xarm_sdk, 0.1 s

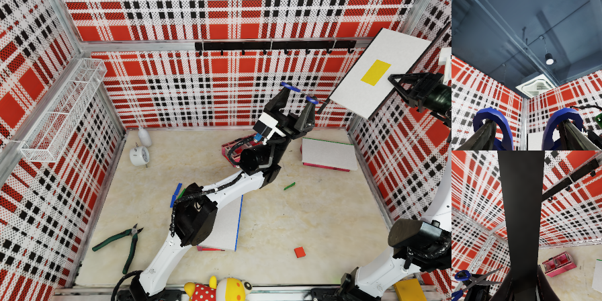R 409 -370 527, 82 56 -9, 33 -61 -72, 16. L 344 -114 537, 23 -27 93, -77 -63 1, 65. Camera -112 57 890, 63 0 -77, -1 -100 -1
right.set_servo_cartesian([408.5, -369.9, 527.5, -97.3, -43.5, -50.7])
right.set_gripper_position(150)
left.set_servo_cartesian([343.6, -113.9, 536.6, 0.6, -20.8, 129.1])
left.set_gripper_position(608)

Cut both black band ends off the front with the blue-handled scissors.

right.set_servo_cartesian([389.0, -356.3, 551.5, -94.2, -48.4, -51.1])
right.set_gripper_position(0)
left.set_servo_cartesian([343.5, -114.3, 536.9, 0.1, -20.8, 129.3])
left.set_gripper_position(609)
